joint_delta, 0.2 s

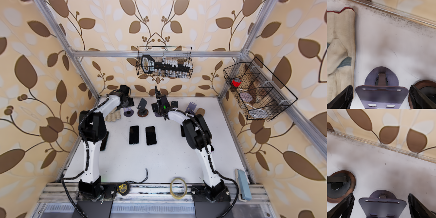R joints 29 134 101 -2 7 4, 564 -8 101, 77 30 -56, 36 -93 0, 80. L joints -11 135 116 -45 -14 -25, 568 250 86, 49 18 -85, 33 -95 -1, 81. Camera -59 -56 801, 64 1 -77, 1 -100 0

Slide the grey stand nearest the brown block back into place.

R501495492494497498501 L499497497494501500502
